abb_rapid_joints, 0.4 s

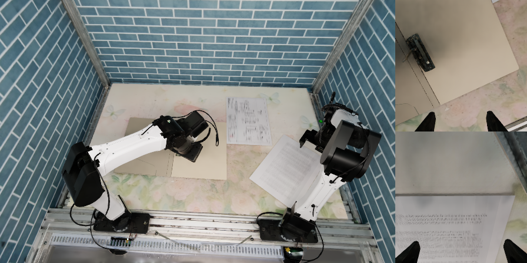R joints -25 112 79 -58 0 12, 321 -455 52, -1 0 -100, -60 -80 1, 91. L joints -49 88 73 -57 -8 -22, 236 62 160, 30 -15 -94, -44 -90 0, 55. Camera -181 3 906, 56 4 -82, 5 -100 -1
T_ROB_R: MoveAbsJ [-25.0,112.1,79.3,-57.9,0.3,11.8], vmax, fine, tool0;
T_ROB_R: g_MoveTo 90.9;
T_ROB_L: MoveAbsJ [-49.3,88.0,73.0,-57.0,-7.7,-22.0], vmax, fine, tool0;
T_ROB_L: g_MoveTo 55.5;

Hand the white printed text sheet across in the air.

T_ROB_R: MoveAbsJ [-26.0,115.0,78.1,-55.9,-0.4,11.5], vmax, fine, tool0;
T_ROB_R: g_MoveTo 92.0;
T_ROB_L: g_MoveTo 55.6;
